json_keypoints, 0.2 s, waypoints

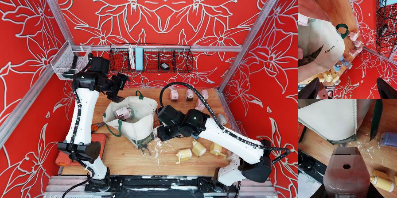R 183 -5 248, 27 33 -90, 44 -88 -19, 48. L 360 184 382, 50 -50 -71, 62 -36 69, 91. Camera -135 67 880, 65 0 -76, 0 -100 0
{"right": {"points": [150.2, -43.8, 356.5, 168.2, 25.4, 254.3, 198.0, -34.6, 241.7]}, "left": {"points": [300.5, 244.0, 466.8, 394.6, 163.7, 420.2, 325.6, 203.9, 343.4]}}

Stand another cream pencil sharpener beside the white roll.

{"right": {"points": [141.2, -52.5, 333.1, 157.3, -11.7, 220.7, 169.6, -34.0, 217.3]}, "left": {"points": [317.1, 229.3, 441.7, 407.4, 154.4, 380.7, 330.8, 199.0, 313.7]}}
